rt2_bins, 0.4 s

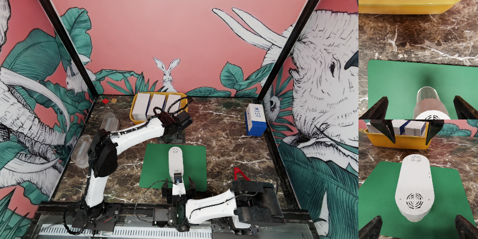R 136 -48 108, 90 13 -41, 15 -99 1, 95. L 336 3 122, 32 5 -94, 10 -99 -1, 91. Camera -106 -73 878, 60 5 -80, 8 -100 0

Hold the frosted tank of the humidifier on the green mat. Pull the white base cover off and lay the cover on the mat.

0 128 128 128 128 128 128 0 90 117 129 121 155 130 12
